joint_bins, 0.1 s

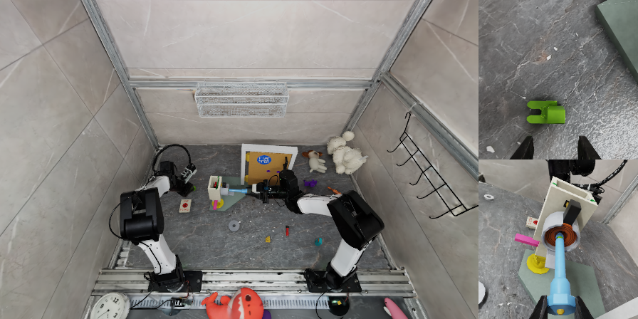R joints 29 103 46 37 -49 -38, 324 18 151, 17 96 -23, 92 -7 39, 24. L joints 10 104 61 -25 20 40, 404 315 53, 43 -29 -86, -56 -83 0, 36. Camera -120 63 901, 64 0 -77, 0 -100 0

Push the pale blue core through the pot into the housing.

129 129 129 128 129 129 0 128 128 128 128 128 128 101
